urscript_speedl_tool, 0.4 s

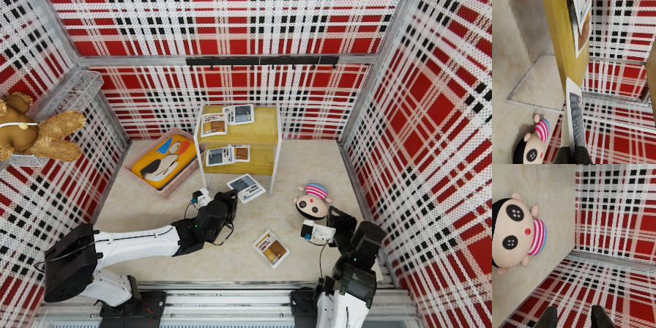R 269 663 337, -2 38 92, -1 -92 38, 25. L -43 669 417, 37 28 89, 11 -96 25, 3. Camera 881, 0 77 63, 100 1 0

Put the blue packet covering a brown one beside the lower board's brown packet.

speedl(in_tool([0.000, 0.000, 0.000, 0.00, 0.00, 0.00]), a=5) # right
rq_move(180) # right
speedl(in_tool([0.027, 0.021, 0.092, 0.00, 0.01, 0.00]), a=5) # left
rq_move(255) # left
